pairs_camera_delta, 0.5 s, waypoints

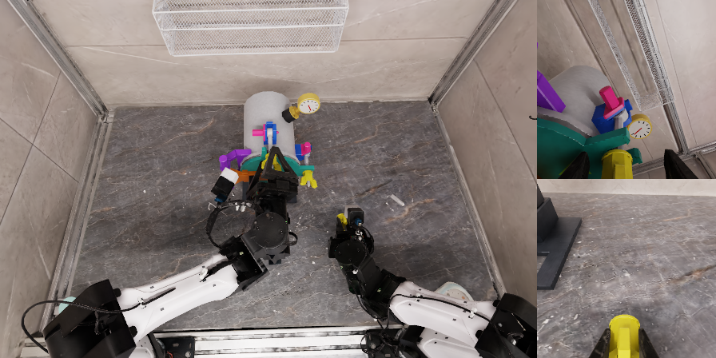R 195 114 800, -3 -61 79, 100 -3 1, 21. L 3 -37 624, -3 -91 42, 40 -40 -83, 54. Camera 838, 0 -45 -89

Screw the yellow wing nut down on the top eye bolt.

R: position x=+0 y=+0 z=+0 rotation rx=-0.1 ry=+0.1 rz=-0.1 grip=-11 | L: position x=+1 y=+6 z=+6 rotation rx=-1.0 ry=-0.8 rz=-0.1 grip=+1
